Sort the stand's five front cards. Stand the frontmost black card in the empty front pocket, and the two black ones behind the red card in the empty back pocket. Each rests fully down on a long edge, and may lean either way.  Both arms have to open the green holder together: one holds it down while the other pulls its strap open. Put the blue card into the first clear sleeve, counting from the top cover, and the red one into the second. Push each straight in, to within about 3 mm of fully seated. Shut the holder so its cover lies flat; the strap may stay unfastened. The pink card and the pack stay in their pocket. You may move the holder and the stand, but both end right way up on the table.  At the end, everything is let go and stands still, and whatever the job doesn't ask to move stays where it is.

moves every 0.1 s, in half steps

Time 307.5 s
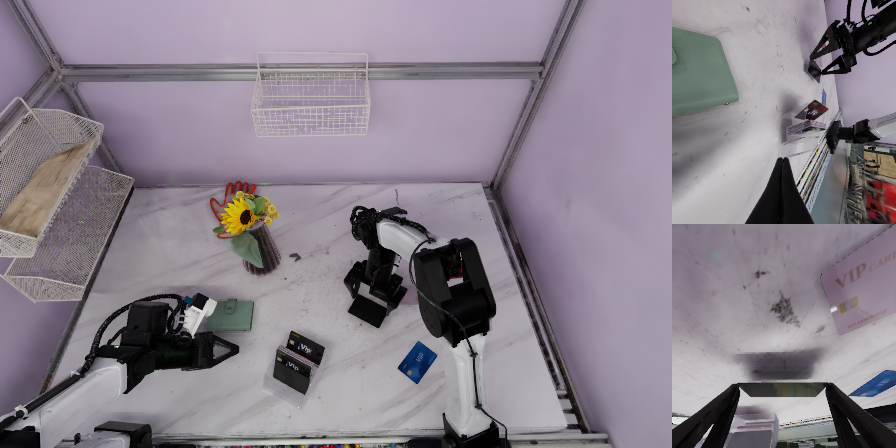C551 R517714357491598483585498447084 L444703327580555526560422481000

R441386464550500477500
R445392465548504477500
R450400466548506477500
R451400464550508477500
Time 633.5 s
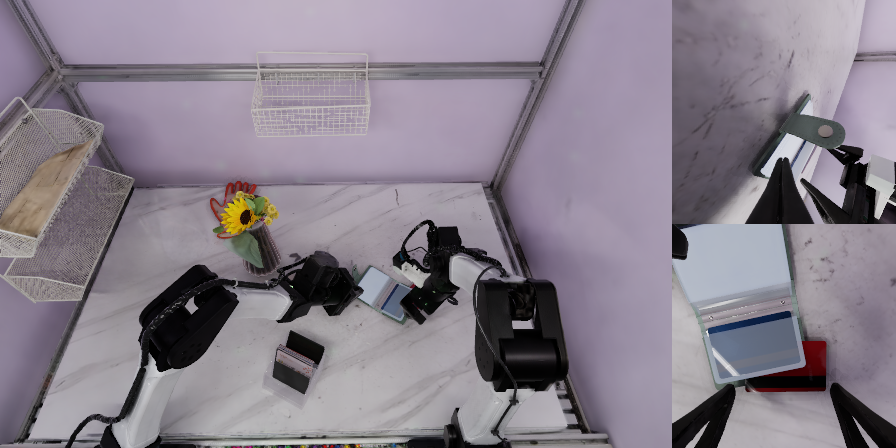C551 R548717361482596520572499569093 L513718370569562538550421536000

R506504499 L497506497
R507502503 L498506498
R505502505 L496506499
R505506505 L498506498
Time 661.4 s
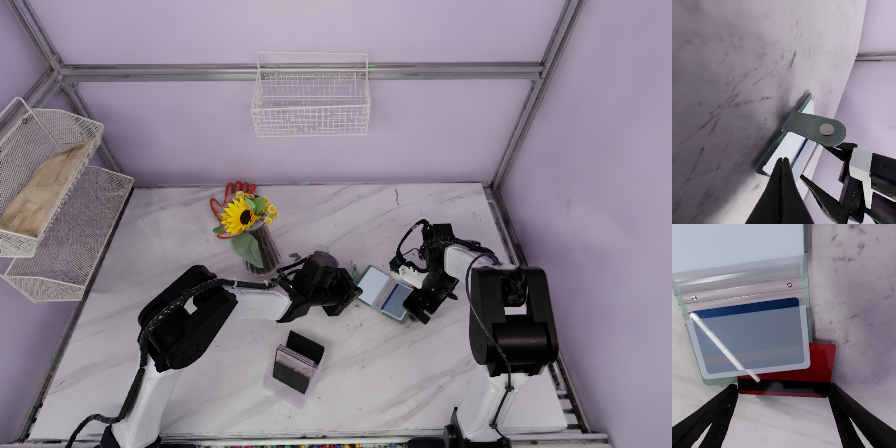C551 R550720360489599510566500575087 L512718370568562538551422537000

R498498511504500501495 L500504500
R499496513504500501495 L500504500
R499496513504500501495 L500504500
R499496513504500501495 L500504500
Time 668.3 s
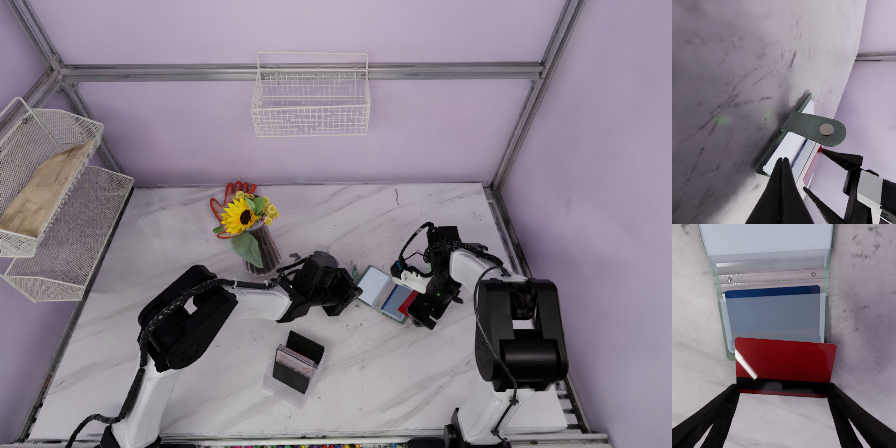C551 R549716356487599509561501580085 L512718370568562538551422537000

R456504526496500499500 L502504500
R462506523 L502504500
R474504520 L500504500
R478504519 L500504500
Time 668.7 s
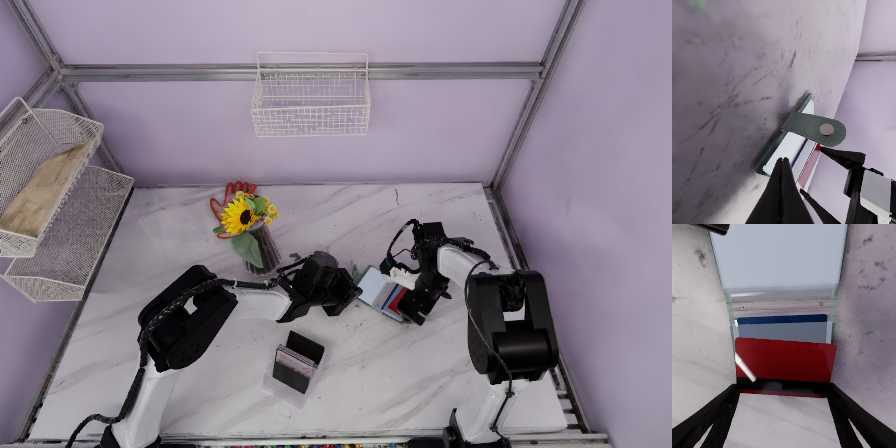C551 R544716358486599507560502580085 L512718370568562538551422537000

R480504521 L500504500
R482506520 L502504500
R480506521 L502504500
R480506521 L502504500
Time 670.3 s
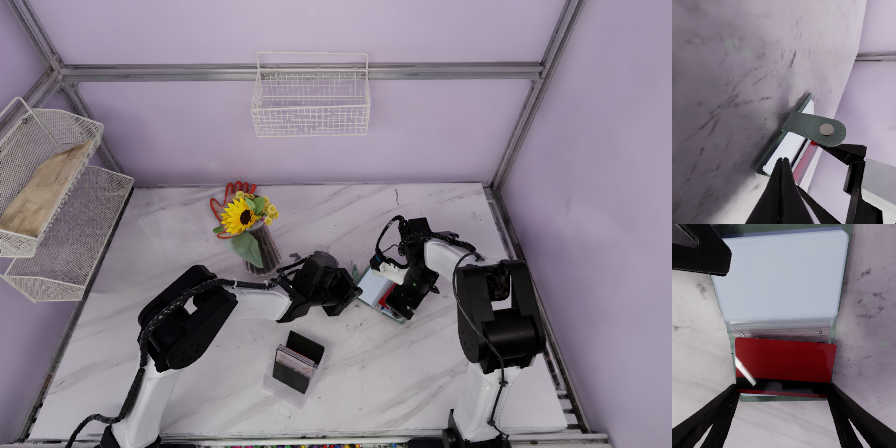C551 R539718362487599506561503579085 L512718370568562538551422537000

L500504500
L500504500
L500504500
L500504500
R498502502500498500500 L502504500
R495504503 L502504500
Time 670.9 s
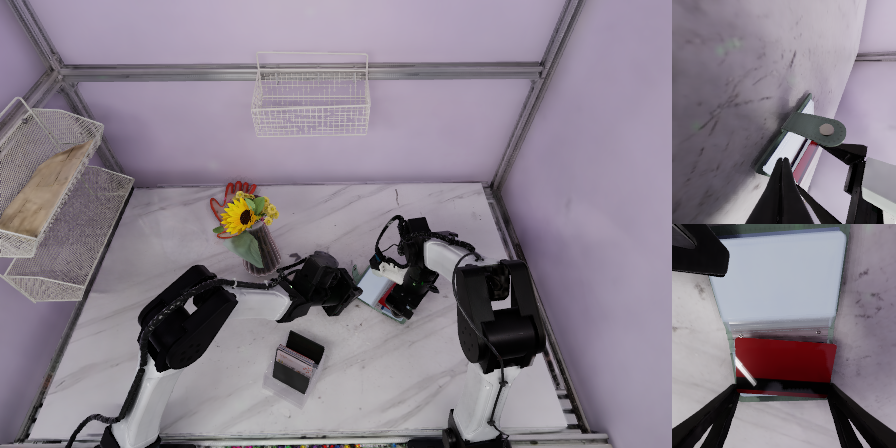C551 R539718362488599507561502579085 L512718370568562538551422537000

R493504506500498498500 L500504500
R491506504 L500504502
R493504504 L500504500
R495506503 L502504500
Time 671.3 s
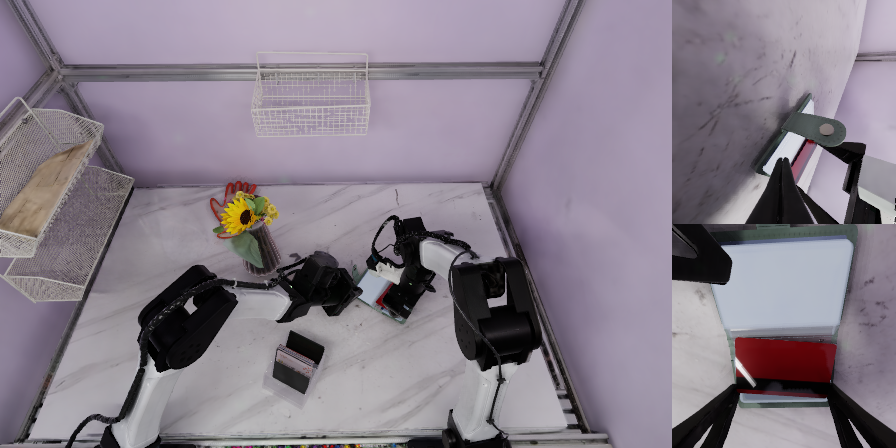C551 R538718362489599506560502580085 L512718370568562538551422537000

R497504503 L502504500
L502504500
L500504500
L500504500
L500504500
L500504500
L500504500
L502504500
L502504500
L500504500
L500504500
L500504500
L502504500
R500500502 L500504500
R501500504 L500504500
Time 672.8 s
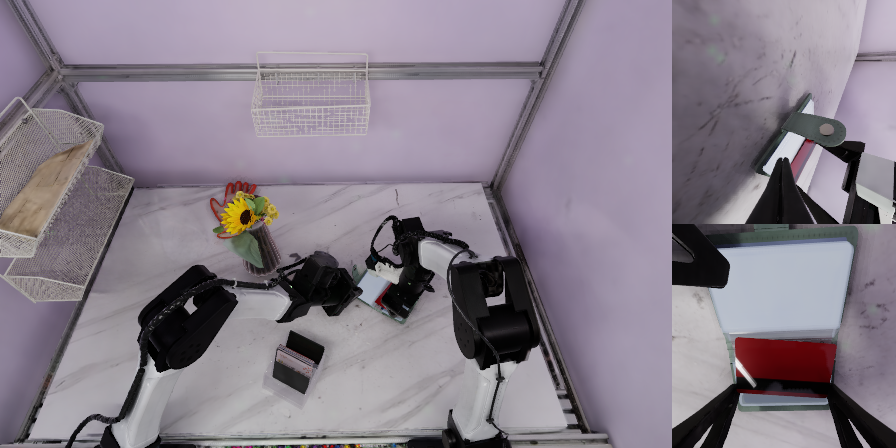C551 R537719363489599506560502580085 L512718370568562538551422537000

R499500506 L500504500
R499500506 L502504500
L500504500
L500504500
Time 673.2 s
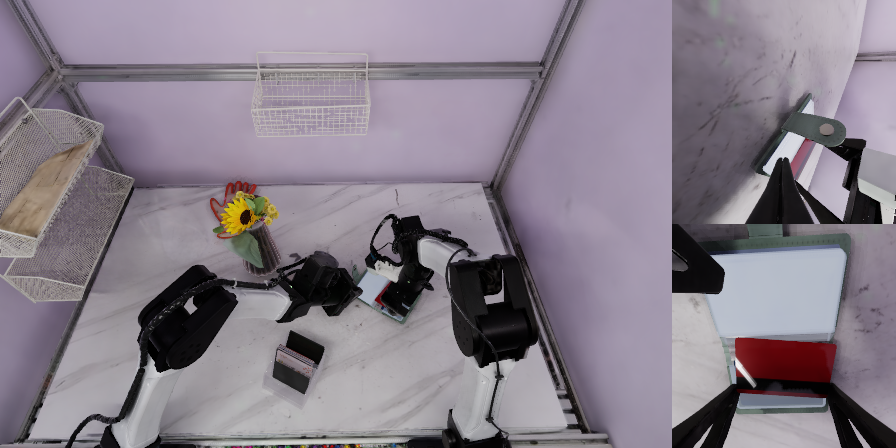C551 R537719364489599506560502580085 L512718370568562538551422537000

L500504500
L502504500
L502504500
L502504500
L500504500
L500504500
L500504500
L502504500
L500504500
L500504500
L500504500
R498500498 L502504500
R496500499500498500500 L502504500
R495500497 L500504500
R493500497 L500504500
R493500497500496500500 L500504500
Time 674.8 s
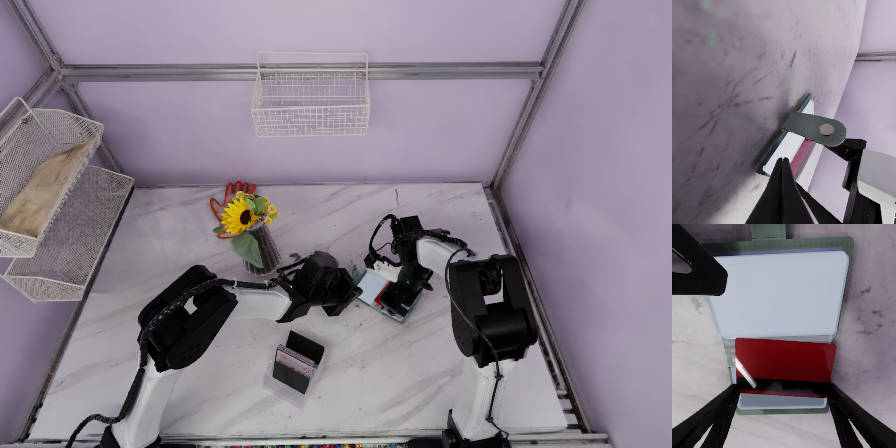C551 R537719364489599506560501580085 L512718370568562538551422537000

R491500498 L502504500
R493500497 L500504500
R496500499 L500504500
L500504500
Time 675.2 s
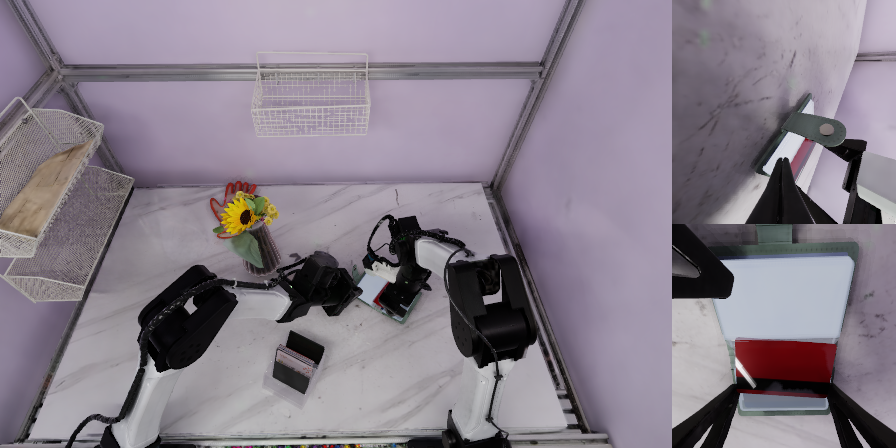C551 R536719364489599506559501581085 L512718370568562538551422537000

L502504500
L502504500
L502504500
L500504500
L500504500
L500504500
L500504500
L502504500
L502504500
L500504500
L500504500
R498500500500496502500 L500504500
R496500501500494502500 L502504500
R494500501501494504500 L502504500
R495500503501494504500 L500504500
R495500503499492506500 L500504500
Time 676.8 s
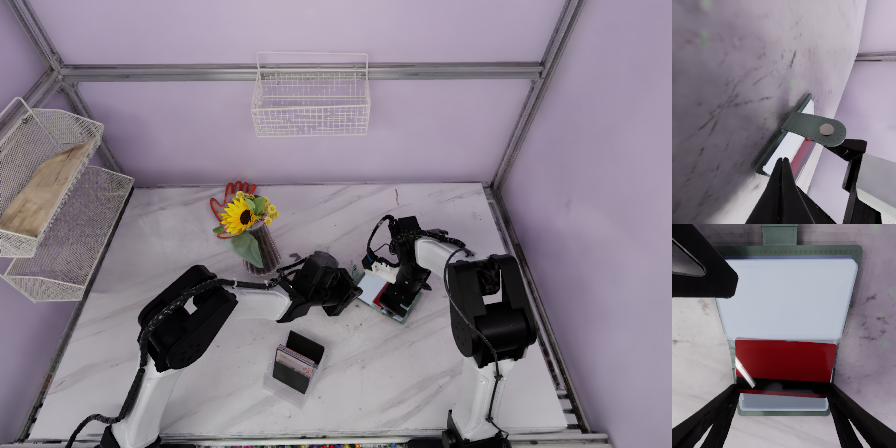C551 R535719364489599506557502582085 L512718370568562538551422537000

R495500503499492506500 L500504500
R495500505501492506500 L502504500
R495498505501492506500 L502504500
R493500506501492506500 L500504500
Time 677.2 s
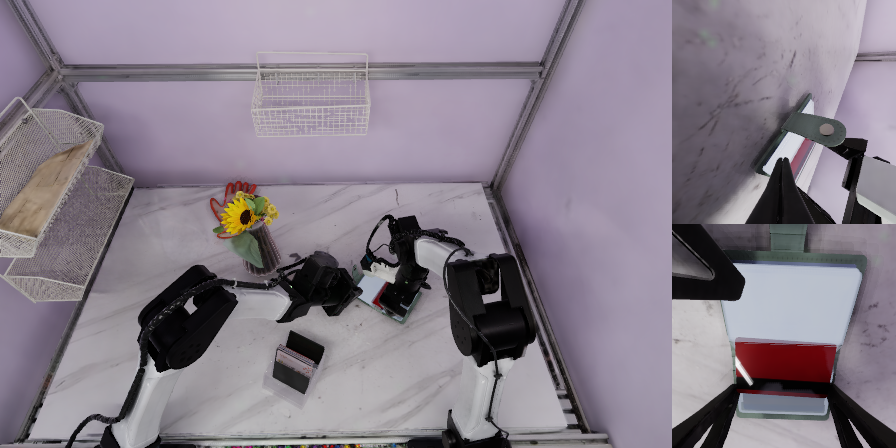C551 R535719364487599506553502584085 L512718370568562538551422537000

R493500506501492506500 L500504500
R493500506500492508500 L500504500
R495500503499494506500 L500504500
R493500504499496506500 L500504500
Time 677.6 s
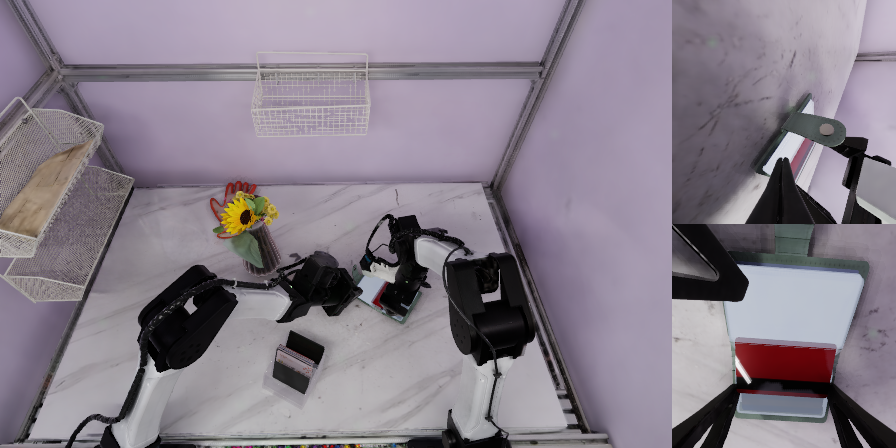C551 R535719365487599506551502586085 L512718370568562538551422537000

R492498502499498506500 L502504500
R494498501499498506500 L502504500
R494498501499498506500 L502504500
R492498502499498506500 L500504500
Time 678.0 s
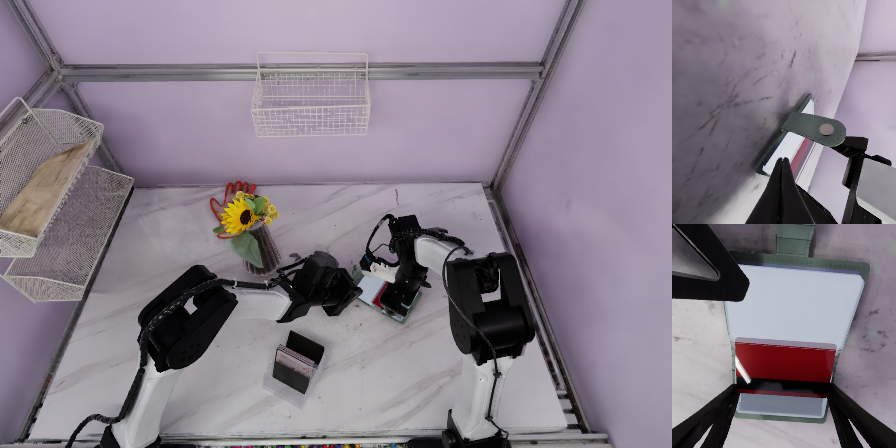C551 R535719365486599505550502587085 L512718370568562538551422536000

R492498500 L500504500
R492498500 L500504500
R492498500 L500504500
R494500499 L500504500
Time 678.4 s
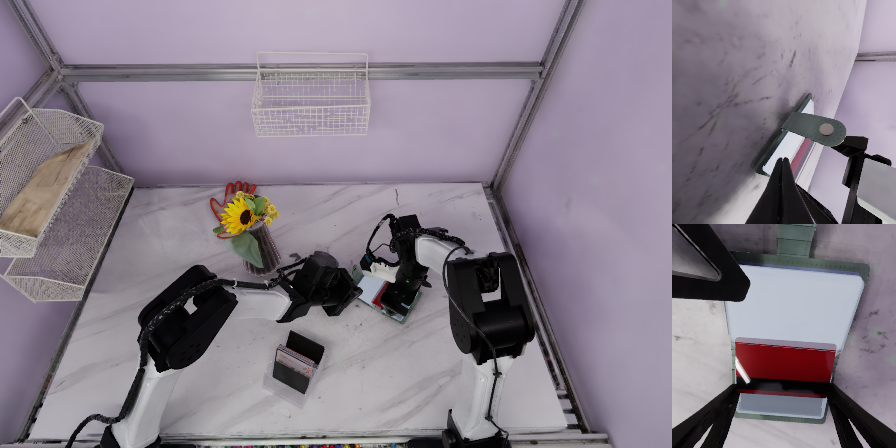C551 R535719365486599505550503587085 L512718370568562538551422536000

R494500499 L500504500
R494500501 L500504500
R494500501 L500504500
L500504500
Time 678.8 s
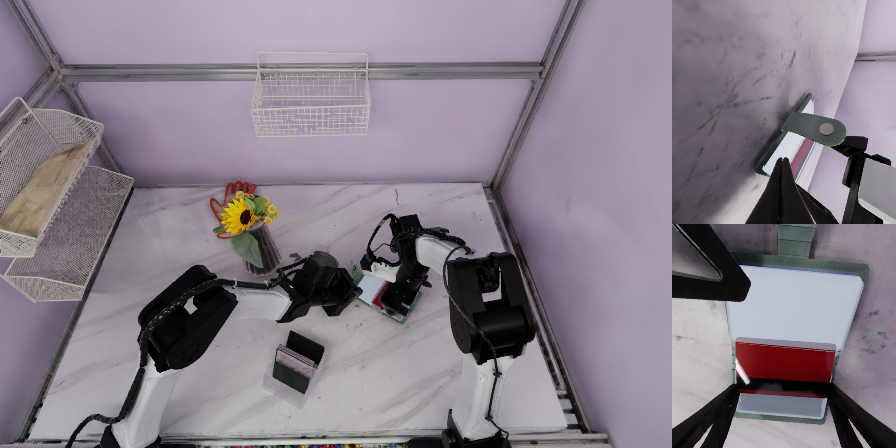C551 R535719365485599505550503587085 L512718370568562538551422536000

L500504500
L500504500
R495500503502502502500 L500504500
R493500504503502503500 L502504500
R491500506505502505500 L502504500
R489500506505504505500 L500504500
R488500509505504505500 L500504500
R486500509505504505500 L500504500
R484500512508502507500 L502506500
R483500514508502507500 L502506498
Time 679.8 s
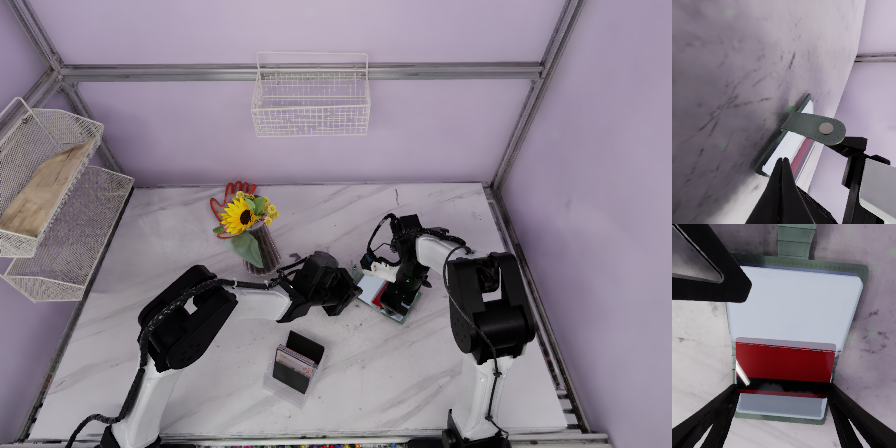C551 R534719365484599505551504586085 L512717370568562539551422536000

R481500514508502507500 L502506498
R479500517508502507500 L502506498
R479500517508500507500 L502506498
R479500517510500506500 L502506498
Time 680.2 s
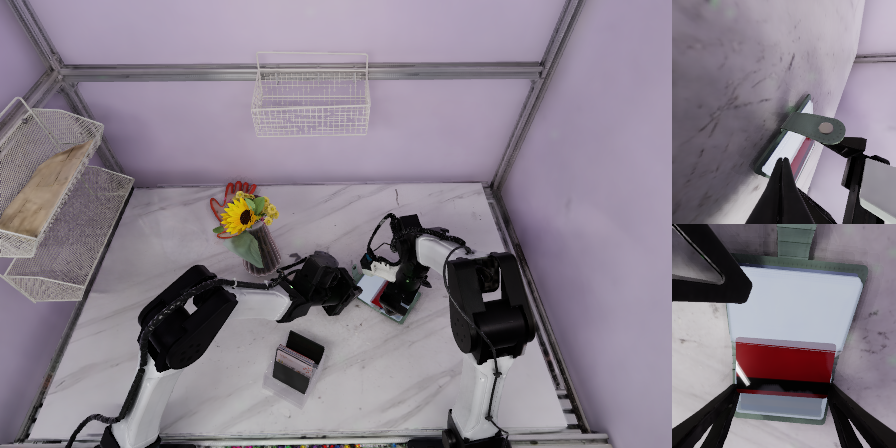C551 R534719365484599505551504586085 L512717371568562539551422536000

R481500516510500506500 L502506498
R481500516510500506500 L502506498
R481500516509500504500 L501506496
R481500516509500504500 L501506496
R483502514507500505500 L503506495
R488500513507498503500 L503506495
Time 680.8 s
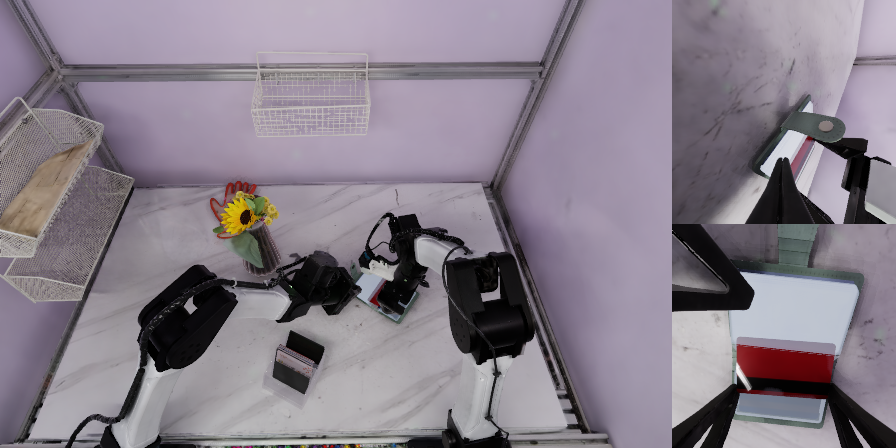C551 R532719366482598507552504585085 L511718371567562540550422536000

R494500510 L505504493
R497500507 L505504493496504499500
R499500504 L505504493
L505504493496504499500
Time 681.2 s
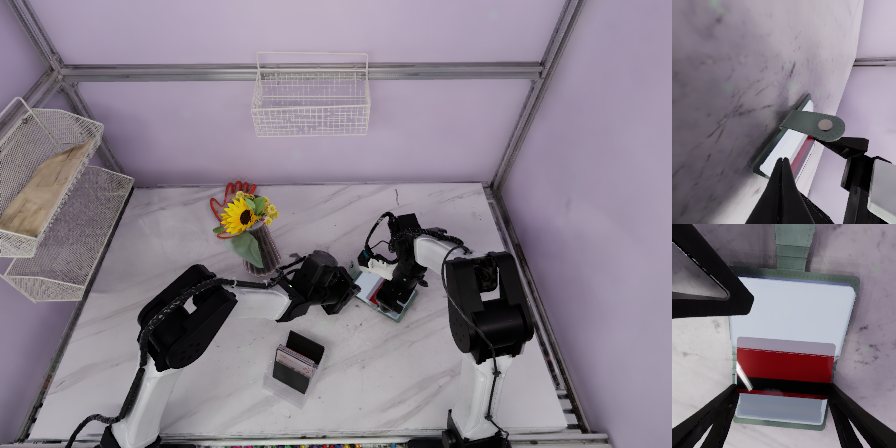C551 R531719367480598508552503585085 L511718372567562541550422537000

L505504493
L505504493
L505504493
R503500497502498498514 L505506493
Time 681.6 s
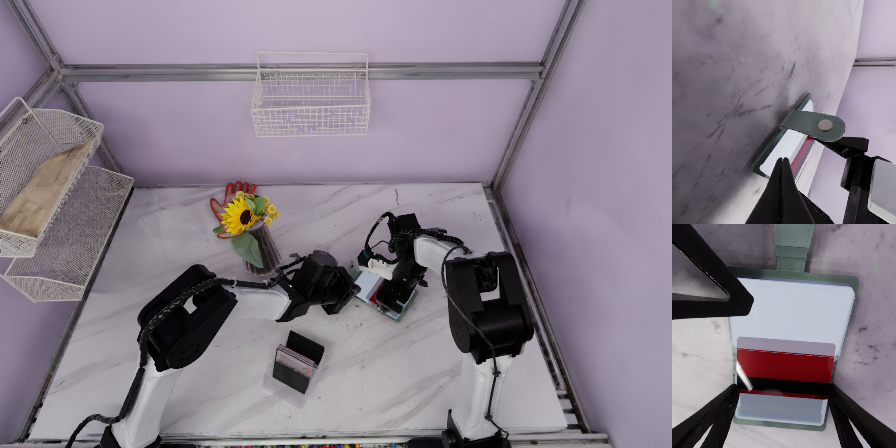C551 R531719367480598509552503585087 L511718372567562541550422537000

R503500497502498498511 L505504493
R507500494499500496507 L505504493
R533504481493504487500 L505504493
R540504477491506486500 L505504493
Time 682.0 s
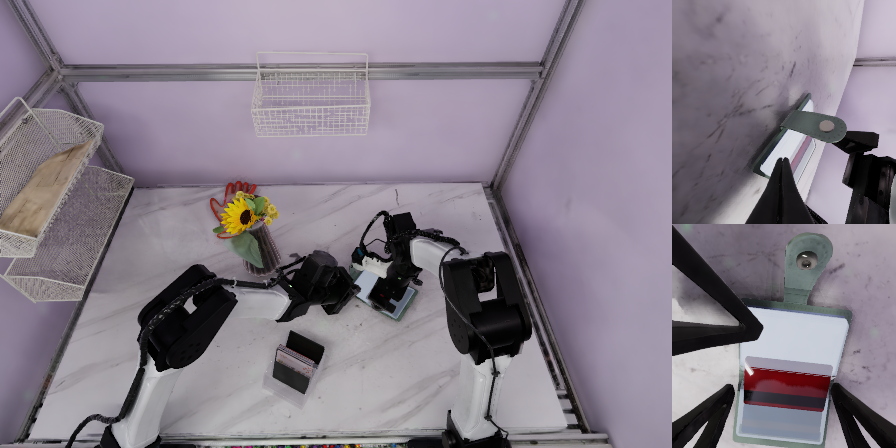C551 R527719369475596512549502587095 L511718372567562541550422537000

R538502477491506486500 L505504493
R533496485493506487500 L505504493
R530492487494504489500 L505504493
R528486490496504489500 L505504493
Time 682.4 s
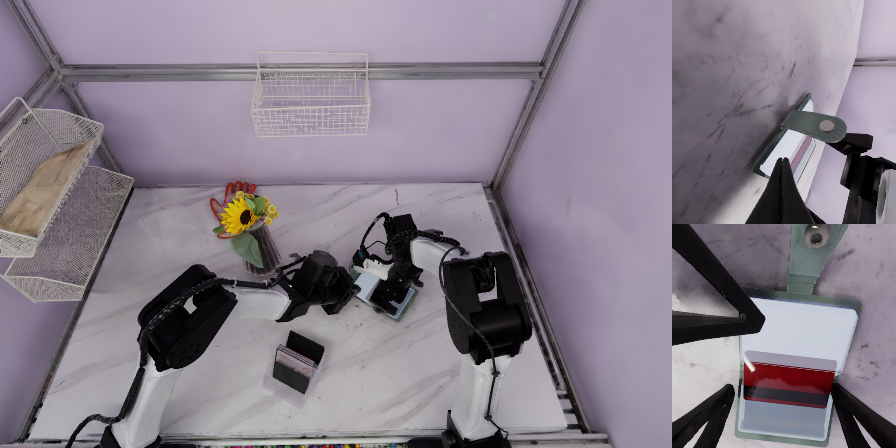C551 R528719368476597510549503587095 L511718372567562541550422537000

R527482492496504491500 L505504493
R527482494496504491500 L505504493
R525482494498506490500 L505504493
R524482497498504490500 L505504493
